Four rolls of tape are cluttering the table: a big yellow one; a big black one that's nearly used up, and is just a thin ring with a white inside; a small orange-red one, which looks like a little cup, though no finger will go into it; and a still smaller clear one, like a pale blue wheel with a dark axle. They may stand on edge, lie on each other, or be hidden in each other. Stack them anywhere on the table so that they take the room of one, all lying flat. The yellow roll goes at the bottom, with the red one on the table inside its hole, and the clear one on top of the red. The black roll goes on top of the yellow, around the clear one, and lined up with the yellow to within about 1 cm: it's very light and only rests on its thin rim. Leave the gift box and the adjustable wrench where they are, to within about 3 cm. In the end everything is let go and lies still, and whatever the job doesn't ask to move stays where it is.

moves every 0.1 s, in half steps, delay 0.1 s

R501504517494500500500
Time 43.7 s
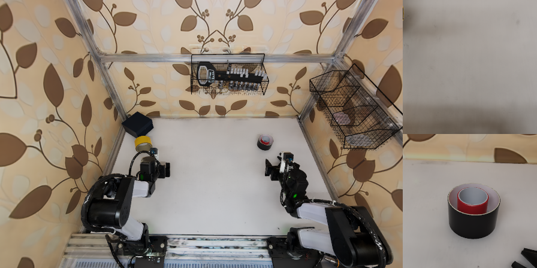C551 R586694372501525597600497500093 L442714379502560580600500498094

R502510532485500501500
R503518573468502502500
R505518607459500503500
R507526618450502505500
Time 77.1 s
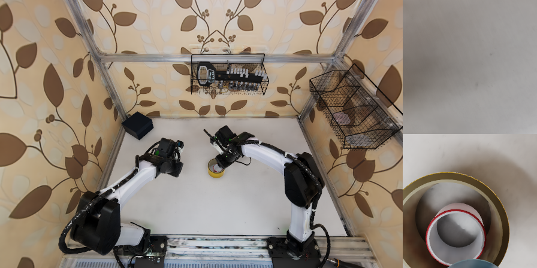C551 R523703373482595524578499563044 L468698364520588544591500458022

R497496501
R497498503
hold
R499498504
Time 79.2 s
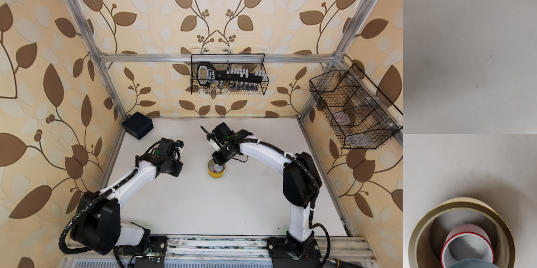C551 R517701375478594526576500565044 L469697364520587544591500458022

R494576500497506497490
R499568502
R503568499
R503562499
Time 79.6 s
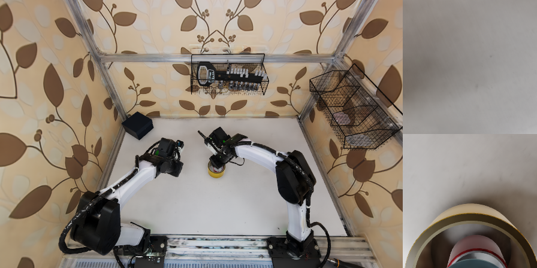C551 R516709375478594525576501565044 L469697364520587544591500458022

R503554497
R503544497
R504536495
R506534494497504495490
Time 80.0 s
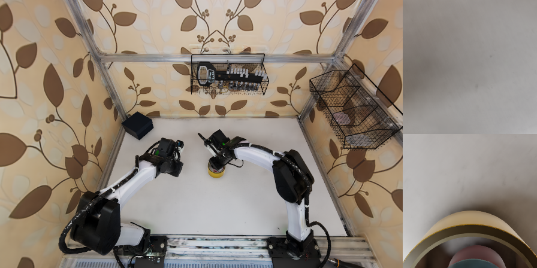C551 R515711376478594525576501565044 L469697364520587544591500458022

R509534492496504494490
R509534490496504494490
R509534490496504494490
R509530490496502494490
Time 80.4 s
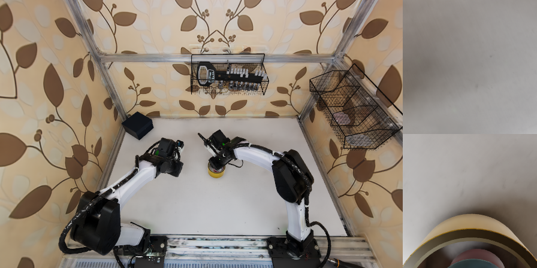C551 R515713376478594525577501564044 L469697364520587544591500458022

R504518495
R501506498
R503506499
R503506499
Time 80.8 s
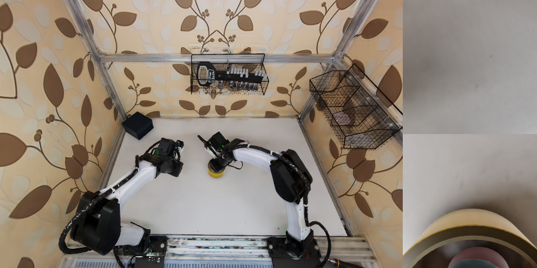C551 R516715375479595525577500564044 L469697364520587544591500458022

R503504497
R503504499
R503504499
R503504499
R503504499
R503504497
R503504499
R503504499
R503504499
R503504499
R501504496
R501504498
R503504499498500499514
R503504499498500499509
R501504498498500499508
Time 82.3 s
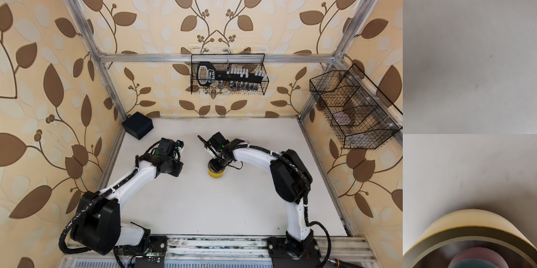C551 R516715375480595524577500564049 L469697364520587544591500458022

R501496498
R501496498
R501496498
R501496498
R501476498
R501458498
R508430503500502500540
R512402508503504503540
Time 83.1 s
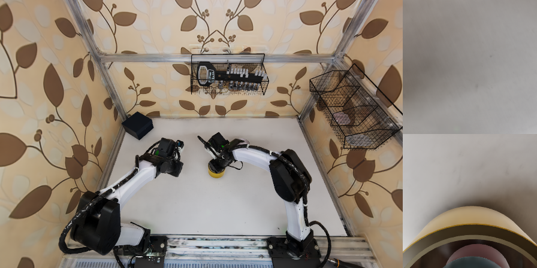C551 R516715375481595524577500564057 L469697364520587544591500458022

R555412525507514504530
R594422546514522509530
R629424576527532515530
R645430590532536517530
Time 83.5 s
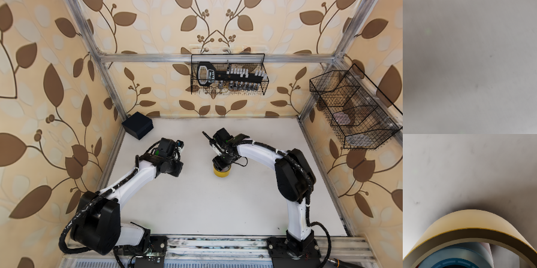C551 R526711376485597521582500558062 L469697364520587544591500458022

R627436593536532518530
R606438594539526517530
R576436582539518517530
R558434574537514514530
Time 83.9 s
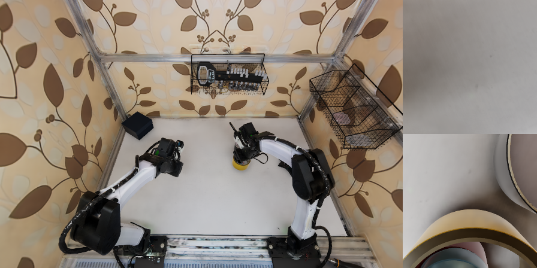C551 R552712387488594530593500538062 L469697364520587544591500458022

R535434560534508513530
R520430555532504511530
R504430546530502510530
R496430539527500509530
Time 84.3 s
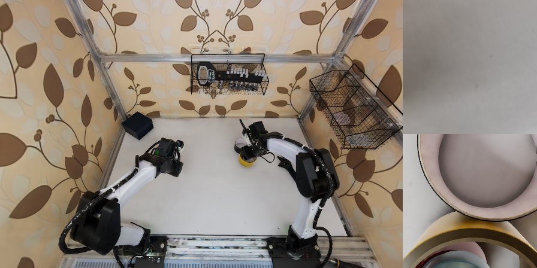C551 R558712390488593534594501533062 L469697364520587544591500458022

R493432534527498509530
R493432534525498508530
R493432534525498506530
R493432534525500506530
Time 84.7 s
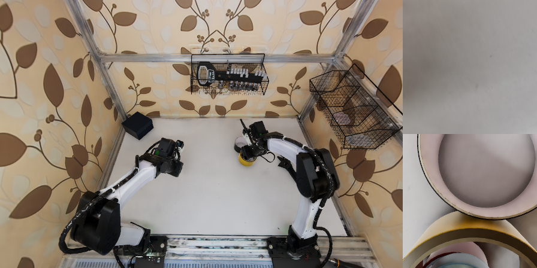C551 R558712391487593535594501533062 L469697364520587544591500458022

R494436532523500506530
R496450526519500506530
R496470518511500504530
R498488512506500502530
